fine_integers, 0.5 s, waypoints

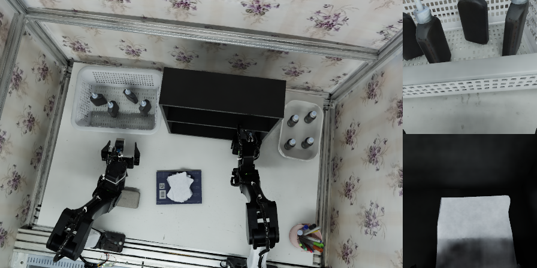R 522 -190 31, 84 6 -53, 7 -100 0, 71. L 375 285 78, 89 18 -41, 14 -98 -13, 94. Camera 157 -62 1481, 22 4 -97, 20 -98 1
52209,-18969,3079,-27231,-902,-14994,7069,37477,28491,7813,-24902,-730,-15872,9450

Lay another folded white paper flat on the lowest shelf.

51182,-18940,5153,-27111,-902,-15185,7342,37481,28493,7820,-24899,-733,-15876,9449
